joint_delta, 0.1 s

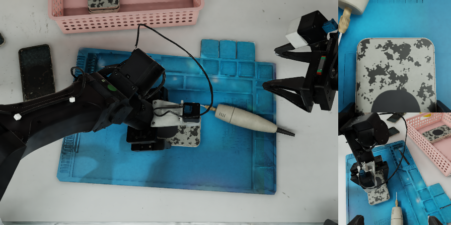R joints -5 75 64 -56 -57 -56, 277 -181 247, 28 82 -50, 92 -37 -9, 59. L joints -42 108 60 -22 23 48, 246 -2 26, -1 -50 -87, -100 7 -2, 70. Camera -5 -6 859, 32 0 -95, 0 -100 0

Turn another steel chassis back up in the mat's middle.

R488496494475538440501 L500485506462507491512
